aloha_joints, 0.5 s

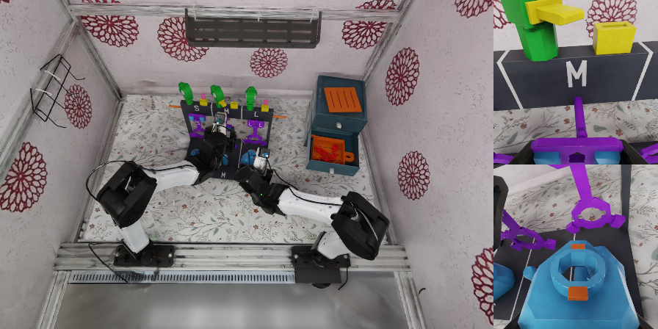R joints 55 84 41 0 37 51, 292 -62 137, 84 14 -52, -4 -95 -31, 74. L joints -41 103 57 27 -32 -8, 430 41 184, 95 -15 -27, -17 -99 -4, 64. Camera -150 -33 972, 48 -1 -88, 0 -100 2
[-0.721, 1.801, 0.986, 0.472, -0.551, -0.142, 0.68, 0.958, 1.462, 0.724, 0.000, 0.645, 0.887, 0.79]

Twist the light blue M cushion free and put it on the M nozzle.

[-0.726, 1.768, 0.985, 0.468, -0.536, -0.161, 0.24, 0.958, 1.462, 0.724, 0.000, 0.645, 0.887, 0.35]
